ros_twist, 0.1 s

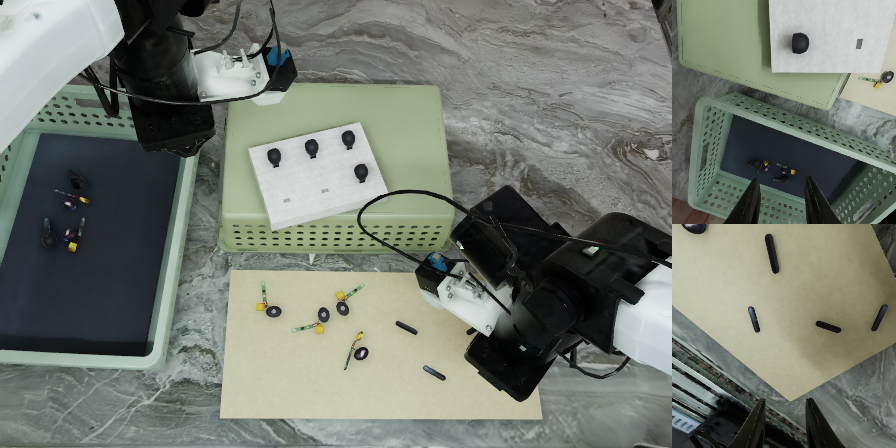R 153 -200 82, -1 -1 -100, 74 -67 0, 30. L 357 122 187, 12 -1 -99, -95 -28 -11, 31. Camera 4 9 712, 43 -6 -90, -3 -100 6

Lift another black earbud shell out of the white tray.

right_twist: {linear: {x: 0.004, y: 0.030, z: -0.020}, angular: {x: -0.04, y: 0.03, z: 0.08}}
right_gripper: {position: 0.030}
left_twist: {linear: {x: 0.019, y: -0.083, z: -0.005}, angular: {x: 0.05, y: -0.08, z: -0.68}}
left_gripper: {position: 0.032}
